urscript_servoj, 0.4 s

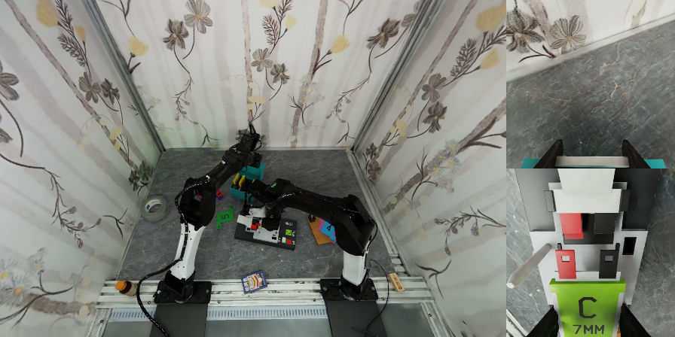R joints 49 110 87 -66 0 -28, 236 -28 95, -1 1 -100, 98 -22 -1, 54. L joints -26 131 115 -30 -2 -3, 554 36 147, 64 -27 -72, -40 -92 0, 56. Camera -130 52 908, 63 -1 -78, -2 -100 0
servoj([0.8622, 1.9225, 1.5196, -1.1537, -0.0055, -0.4957]) # right
rq_move(111) # right
servoj([-0.4594, 2.2832, 1.9997, -0.5174, -0.0382, -0.0610]) # left
rq_move(105) # left

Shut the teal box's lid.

rq_move(127) # right
servoj([-0.4603, 2.2885, 2.0152, -0.5269, -0.0385, -0.0616]) # left
rq_move(120) # left
